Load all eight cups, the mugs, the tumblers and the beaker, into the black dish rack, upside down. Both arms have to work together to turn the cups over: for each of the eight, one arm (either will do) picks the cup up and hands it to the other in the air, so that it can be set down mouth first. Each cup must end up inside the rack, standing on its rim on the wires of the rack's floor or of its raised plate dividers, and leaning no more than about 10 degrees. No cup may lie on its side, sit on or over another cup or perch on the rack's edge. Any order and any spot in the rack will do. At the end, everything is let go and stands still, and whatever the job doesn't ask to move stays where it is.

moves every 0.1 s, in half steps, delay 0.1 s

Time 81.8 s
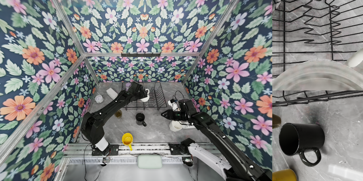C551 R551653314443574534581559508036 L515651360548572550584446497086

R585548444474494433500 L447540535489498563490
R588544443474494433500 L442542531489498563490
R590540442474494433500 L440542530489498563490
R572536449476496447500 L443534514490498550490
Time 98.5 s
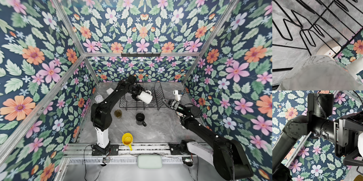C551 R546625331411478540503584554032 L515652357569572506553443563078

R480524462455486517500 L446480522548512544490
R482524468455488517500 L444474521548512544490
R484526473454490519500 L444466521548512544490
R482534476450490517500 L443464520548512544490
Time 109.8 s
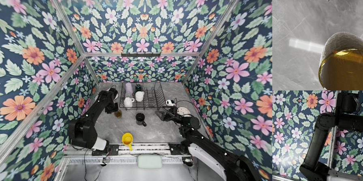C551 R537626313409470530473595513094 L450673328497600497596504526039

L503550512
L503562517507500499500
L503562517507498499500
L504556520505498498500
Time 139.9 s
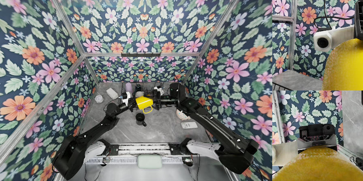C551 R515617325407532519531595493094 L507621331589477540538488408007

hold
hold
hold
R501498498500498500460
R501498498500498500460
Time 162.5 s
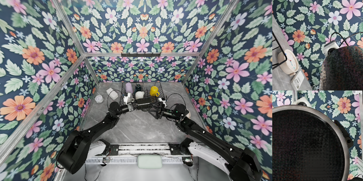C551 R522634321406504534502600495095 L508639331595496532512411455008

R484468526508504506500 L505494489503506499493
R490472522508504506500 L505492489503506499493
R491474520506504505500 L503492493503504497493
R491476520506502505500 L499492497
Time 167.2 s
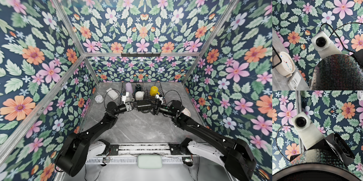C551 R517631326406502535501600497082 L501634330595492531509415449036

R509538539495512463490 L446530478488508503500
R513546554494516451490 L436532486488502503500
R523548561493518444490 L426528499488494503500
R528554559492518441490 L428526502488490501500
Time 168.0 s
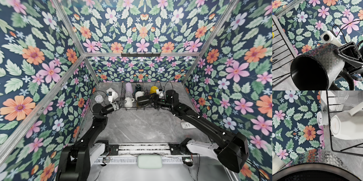C551 R520638342419537545539592494082 L479634334589493544518415451036

R551552539487512437490 L441528513487482499500
R554550536486510439490 L454528510488486497500
R558548533484510438490 L476528500488494497540
R561548530483508437490 L491528496488500497540
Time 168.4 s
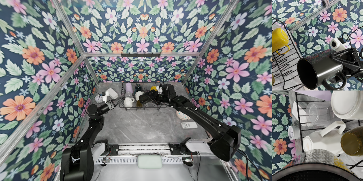C551 R525642350434557549561579489082 L469635338583493555524415453046

R562546528483508437490 L499528493488504497538
R566544524483508437490 L502528492487504499519
R570544521481508436490 L501530494486502498510
R573544518480508434490 L500530496486502498500
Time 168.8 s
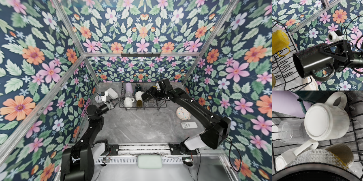C551 R530645359453573550578561484082 L469634338583492555524415453094

R578542518480508434490 L500528496486502498500
R581542515478506433490 L499520497490502498500
R585542512478508433490 L501514498492500498500
R586542509477508435490 L500508500
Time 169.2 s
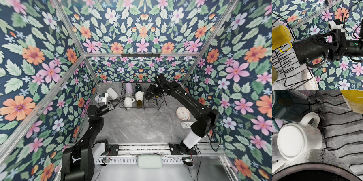C551 R535648368474583549590539481082 L469637337583494555523413456094

R574536492478506446490
R571536489479506451490
R566532486479506455490
R563528492482506457490
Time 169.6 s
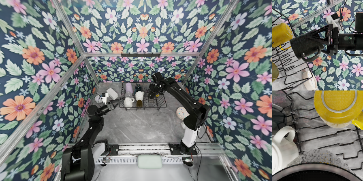C551 R541651373492588547595520478082 L469638337583495555522412459094

R559528487483504461490
R554530478482504468490
R549530474482504472490
R543530473482504476490
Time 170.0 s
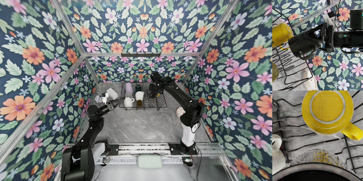C551 R543653376501589546597511477082 L469638337583495555522412459094

R540532474484504477490
R540538474483504479490
R538540475483504479490
R538538474483504479490
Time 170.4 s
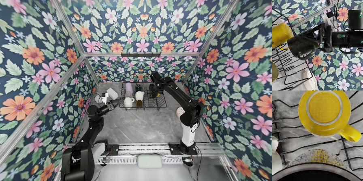C551 R544655376503589546597509477082 L469638337583495555522412458094

R536530475482504481490
R536528475484504482490
R536528475484504482490
R536526475484504482490
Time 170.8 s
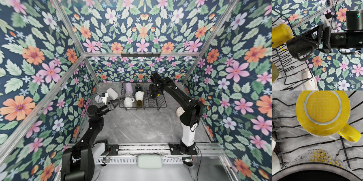C551 R544656376503589546597508477082 L469638337583495555523412458094

R532526473484504482490
R529524471484504486490
R521518474485502489490
R514510478490500493490
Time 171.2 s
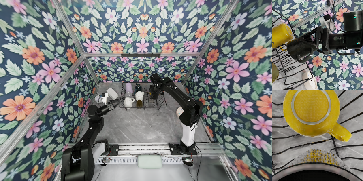C551 R547658375509590543597502475082 L468638337583495555523412458094

R508504486494500495490
R503500493
R500498496
hold
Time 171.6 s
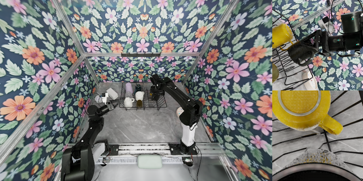C551 R549659373512591539597498475082 L468638337583495555523412458094

R497496501
R497496503
R497496503
R497496503
R497496503
R497496503
R498496504
R498496504
R498496504
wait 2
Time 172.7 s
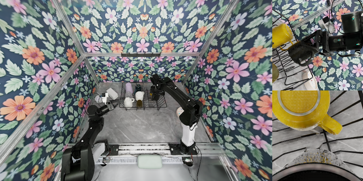C551 R549659373512591539597498475082 L468638337583495555523412458094

hold
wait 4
R501502503505498502490
R503502508510496502490
R505506509512496503490
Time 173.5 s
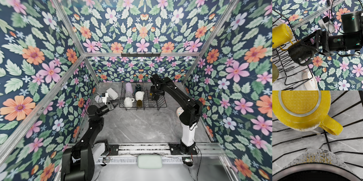C551 R549661373512591540597498476082 L468638337583495555523412458094

R506496507514496504490
R506482507515498507490
R505476502513500506490
R505478502513500506490
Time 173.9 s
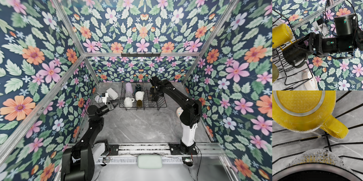C551 R549665374512591540597498477082 L468638337583495555523412458094

R504484500511500505490
R506490496509500504490
R505488498509500504490
R505488498511500505490
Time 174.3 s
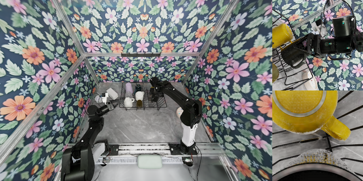C551 R549667374511591541597498478082 L468638337583495555523412458094

R504486500511502505490
R504486500511502505490
R504480500511502505490
R504484500511502505490
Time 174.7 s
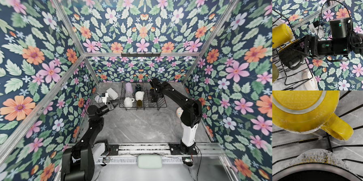C551 R549670374511590541597498478082 L468638337583495555523412458094

R505486498509502504490
R505488498509502504490
R505488498509502504490
R505490498509502504490
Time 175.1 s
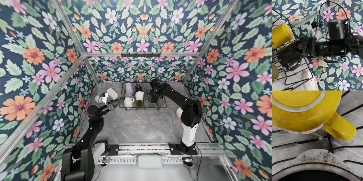C551 R549672374511590541597498478082 L468638337583495555523412458094

R505490498509502504490
R504490500511502505490
R504488500511502505490
R504488500510502507490
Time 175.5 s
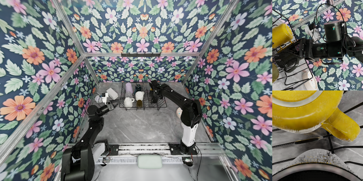C551 R549675374511591541597498478082 L468638337583495555523412458094

R503486499510502507490
R503486499510502507490
R503488499508502506490
R503492497508500506490
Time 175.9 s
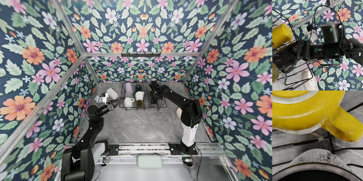C551 R549677374511590542597499478082 L468638337583495555523412458094

R503496497506500505490
R504502495505502504490
R505506494
R506506492
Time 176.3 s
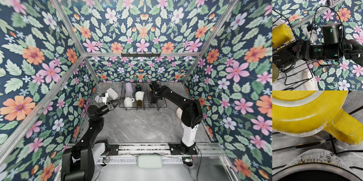C551 R549677375510589544597500478082 L468638337583495555523412458094

R506504492
R500500500500500500490
hold
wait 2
R500500500500500500514
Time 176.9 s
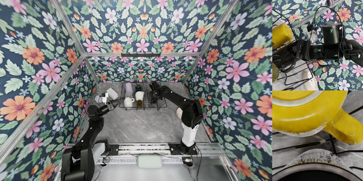C551 R549677375510589544597500478082 L468638337583495555523412458094

R500500500500500500514
R500500500500500500512
R500506496
R500508496
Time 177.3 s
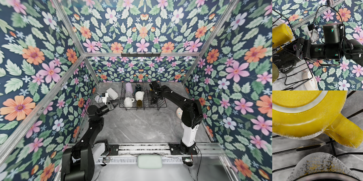C551 R549676375510589545597500477095 L468638337583495555523412458094

R500508496
R501496487
R504486482494500499500
R504464473492500498500
R504442467492502498500
R502412461494502499500
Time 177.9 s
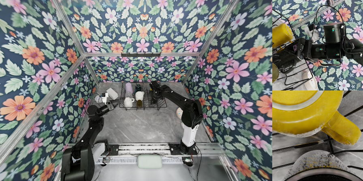C551 R549674375511589544597499477095 L468638337583495555523412458094

R502394452495502498500
R520380446496508498500
R542374442496514498500
R573398446496522498500
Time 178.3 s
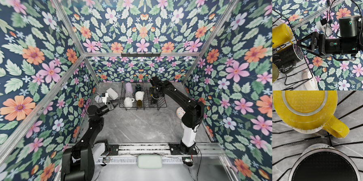C551 R548660372511589545597500477095 L468638337583495555523412458094

R588424452495528498500
R596452458493530497500
R595468466495530498500
R582474469496528498500
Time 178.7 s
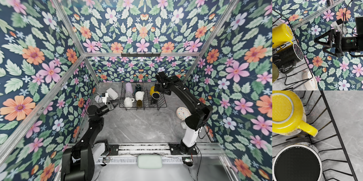C551 R559648369515589543594500466095 L468638337583495555523412458094

R572474472498524499500
R562480471498520499500
R549486474498516499500
R542490475498514499500
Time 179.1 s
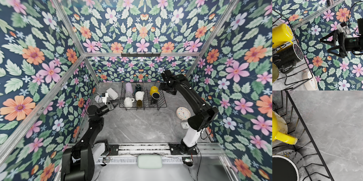C551 R570644368520589542590501455095 L468638337583495555523412458094

R538494475496512498500
R533496476496512498500
R532496477496512498500
R531496477496510498500
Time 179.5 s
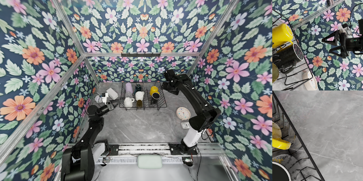C551 R573644368521588542588501452095 L468638337583495555523412458094

R531496477496510498500
R531496477496510498500
R524496476496508498500
R518498475496506498500
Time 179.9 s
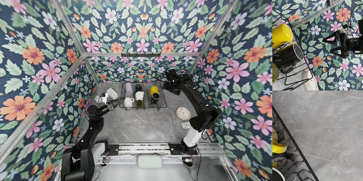C551 R576643368522588541586501450095 L468638337583495555523412458094

R513498475496506498500
R513498477496506498500
R512498479496506498500
R512498479496504498500
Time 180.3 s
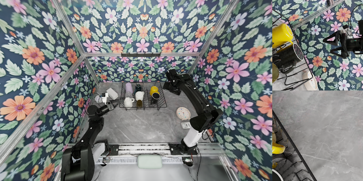C551 R577643367523588541586501449095 L468638337583495555523412458094

R510498483
R508498488
R505500494
R501504498
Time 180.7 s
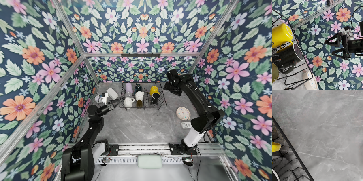C551 R578642365524589540585500448095 L468638337583495555523412458094

hold
hold
hold
hold
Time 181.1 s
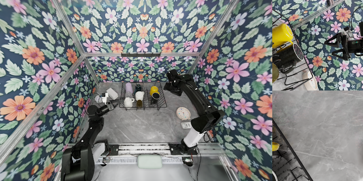C551 R578643364524589539585500447095 L468638337583495555523412458094

hold
hold
hold
hold
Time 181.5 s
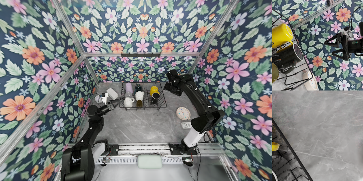C551 R578643364524589539585500447095 L468638337583495555523412458094

hold
hold
hold
hold
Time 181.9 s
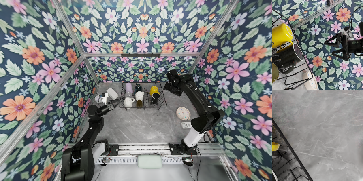C551 R578643364524589539585500447095 L468638337583495555523412458094

hold
hold
hold
hold
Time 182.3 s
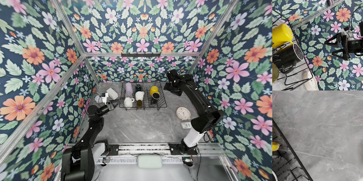C551 R578643364524589539585500447095 L468638337583495555523412458094

done
